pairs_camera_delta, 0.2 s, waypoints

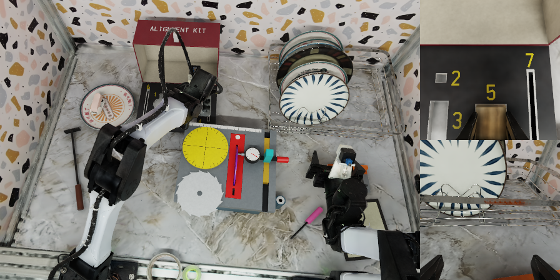R 349 49 868, 16 -74 65, 99 13 -11, 93. L -48 -117 988, 1 -15 99, 100 4 0, 31. Camera 887, 1 -43 -90

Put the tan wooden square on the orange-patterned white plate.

R: position x=+0 y=+0 z=+0 rotation rx=+0.1 ry=+0.0 rz=+0.1 | L: position x=-2 y=+2 z=-9 rotation rx=-1.5 ry=-0.5 rz=+0.2 grip=-31
